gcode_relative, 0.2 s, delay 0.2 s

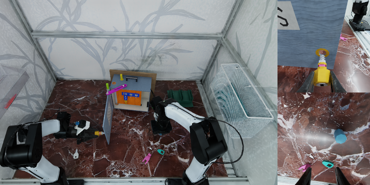R 251 -174 82, -6 6 -100, 11 -99 -7, 38. L 238 167 111, 9 -95 -29, -100 -9 -3, 27. Camera -151 -43 902, 65 -2 -76, -1 -100 2

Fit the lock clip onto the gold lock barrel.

T1 G91 G1 X-10.2 Y5.9 Z1.4 A-0.2 B1.6 C-7.1 S38.5
T2 G91 G1 X0.0 Y0.0 Z0.0 A0.0 B0.0 C0.0 S0.0
